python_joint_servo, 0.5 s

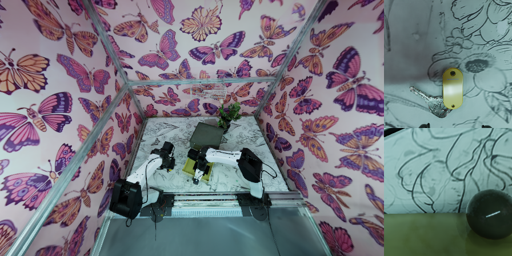R joints 61 115 83 -59 -12 -97, 150 31 36, -21 9 -97, 38 93 1, 20. L joints -16 71 44 -55 -2 -9, 204 249 64, 13 -2 -99, -12 -99 0, 36. Camera -113 69 877, 63 1 -77, -1 -100 -3
right.servo_j([1.057, 2.003, 1.444, -1.034, -0.202, -1.701])
right.gripper.move(0.020)
left.servo_j([-0.285, 1.247, 0.760, -0.955, -0.028, -0.159])
left.gripper.move(0.036)

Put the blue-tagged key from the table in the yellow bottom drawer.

right.servo_j([1.047, 2.015, 1.436, -1.043, -0.227, -1.713])
right.gripper.move(0.015)
left.servo_j([-0.283, 1.253, 0.757, -0.955, -0.028, -0.158])
left.gripper.move(0.037)
